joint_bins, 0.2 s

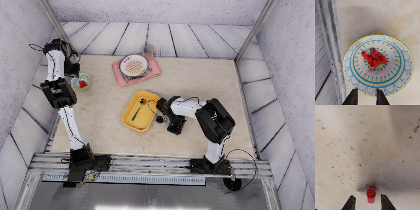R joints 44 105 60 -60 6 -24, 188 -148 23, -12 -23 -97, 93 -37 -2, 30. L joints 18 143 142 -81 0 21, 481 468 110, 13 5 -99, -3 -100 -5, 21. Camera -165 -37 951, 48 1 -87, 3 -100 1

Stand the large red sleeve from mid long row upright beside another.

128 129 126 131 128 128 88 128 128 128 128 128 128 64
